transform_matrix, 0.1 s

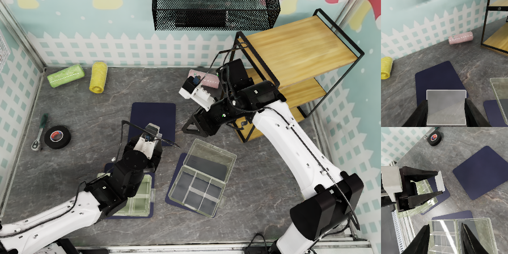R 332 -34 247, 4 71 -71, 80 -45 -40, 40. L 327 81 168, 90 -25 -36, -34 -92 -20, 47. Camera -5 -3 863, 47 -5 -88, -2 -100 4
right matrix: 0.599 0.799 0.045 0.332 0.547 -0.450 0.706 -0.034 0.585 -0.398 -0.707 0.247; gripper: 0.040
left matrix: 0.283 -0.336 0.898 0.327 -0.303 -0.920 -0.248 0.081 0.910 -0.202 -0.362 0.168; gripper: 0.047

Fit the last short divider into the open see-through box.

right matrix: 0.650 0.760 0.007 0.334 0.466 -0.406 0.786 -0.016 0.600 -0.508 -0.618 0.263
left matrix: 0.071 -0.348 0.935 0.319 -0.288 -0.904 -0.315 0.060 0.955 -0.247 -0.164 0.203; gripper: 0.044
